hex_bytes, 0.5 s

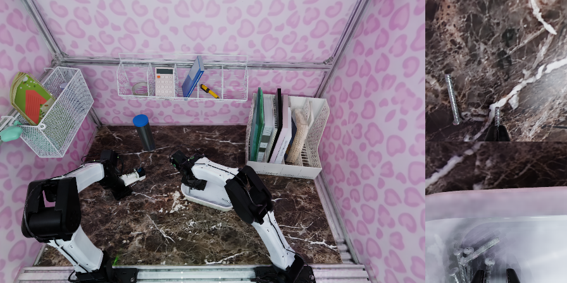R -62 859 468, 5 96 28, 94 5 -34, 18. L -354 855 419, 16 98 12, 60 0 -80, 3. Camera 876, 1 77 64, 100 -1 0

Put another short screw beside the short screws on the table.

8017FF7FA800800800CBD80B801801800800800FFF
